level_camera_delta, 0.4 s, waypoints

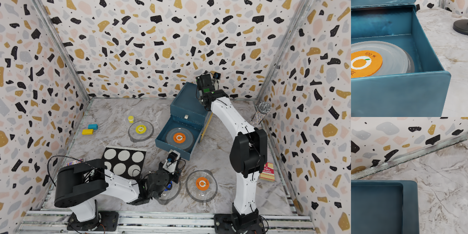R 194 629 663, 36 60 71, 90 -3 -43, 44. L 18 742 369, 54 20 82, 84 -1 -55, 0. Camera 866, 0 77 64, 100 0 0

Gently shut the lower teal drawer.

R500509499501500500499 L503503508500501502500
